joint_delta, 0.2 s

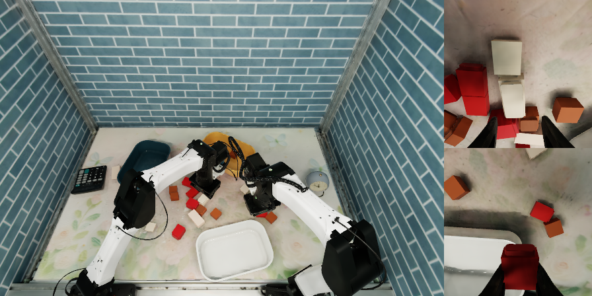R joints 27 82 65 -66 1 8, 238 -186 135, 11 4 -99, 33 -94 0, 31. L joints -42 138 123 -76 1 -4, 341 -5 62, -2 1 -100, -62 -79 1, 49. Camera -133 -62 901, 64 -1 -77, 0 -100 1

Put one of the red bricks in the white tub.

R646436375590531712485 L506507505499496492501
